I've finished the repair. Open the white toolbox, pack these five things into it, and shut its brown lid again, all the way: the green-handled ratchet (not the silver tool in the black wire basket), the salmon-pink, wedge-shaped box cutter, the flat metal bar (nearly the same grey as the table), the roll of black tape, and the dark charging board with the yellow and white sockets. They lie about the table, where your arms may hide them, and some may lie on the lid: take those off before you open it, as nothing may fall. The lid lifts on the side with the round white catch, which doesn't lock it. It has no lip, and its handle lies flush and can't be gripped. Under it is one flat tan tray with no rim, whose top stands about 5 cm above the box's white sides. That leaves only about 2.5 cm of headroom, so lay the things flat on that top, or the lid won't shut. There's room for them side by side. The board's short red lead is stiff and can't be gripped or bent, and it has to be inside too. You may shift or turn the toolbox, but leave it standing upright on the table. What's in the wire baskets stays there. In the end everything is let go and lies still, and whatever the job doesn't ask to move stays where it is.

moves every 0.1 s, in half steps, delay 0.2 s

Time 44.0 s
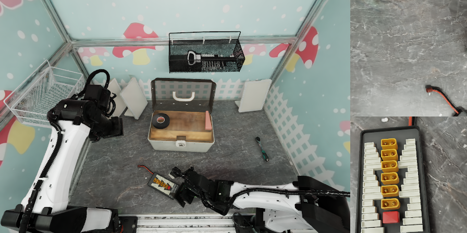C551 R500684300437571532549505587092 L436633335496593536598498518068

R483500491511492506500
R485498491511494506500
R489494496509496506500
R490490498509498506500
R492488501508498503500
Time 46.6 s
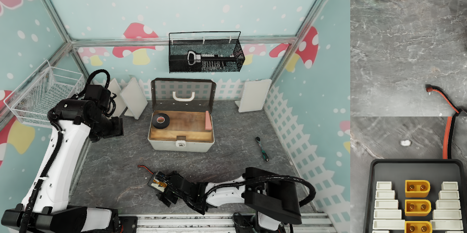C551 R484696303434567533544499590092 L436633335496593536598498518068

R499502506
R501502506
R501502504
R501504504
R501504504498500500460
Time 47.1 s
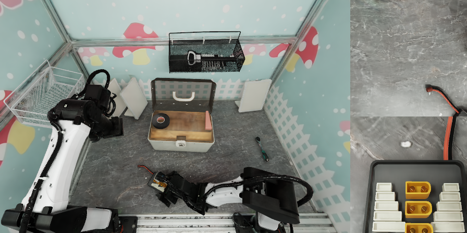C551 R484696303433567533544500590092 L436633335496593536598498518068

R502504502498500500460
R500502500498500500460
R500502500500500500460
R500502500500500500460
R500502500500500500460
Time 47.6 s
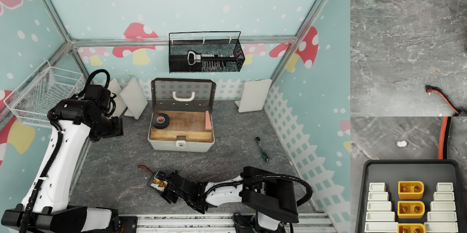C551 R484696304433567533544500590069 L436633335496593536598498518068

R502472500
R502444500
R511410518499490496490
R514380535499482494490
R514352557501474496490
R520348558503466494490
